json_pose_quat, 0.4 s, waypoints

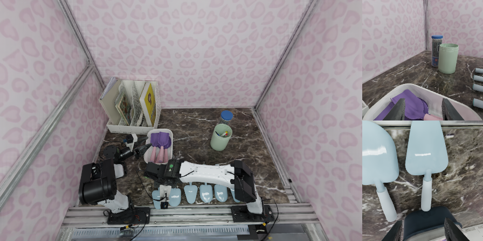R 131 139 109, 19 22 -96, -1 97 22, 46. L 315 226 193, 51 -86 4, -86 -51 -2, 44. Camera -119 60 894, 64 -2 -77, -2 -100 1
{"right": {"position": [0.131, 0.139, 0.109], "rotation": [0.097, 0.005, 0.989, 0.112], "gripper": 0.046}, "left": {"position": [0.315, 0.226, 0.193], "rotation": [0.351, 0.599, -0.348, 0.630], "gripper": 0.044}}

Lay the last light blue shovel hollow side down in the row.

{"right": {"position": [0.125, 0.129, 0.136], "rotation": [0.102, 0.011, 0.988, 0.119], "gripper": 0.047}}
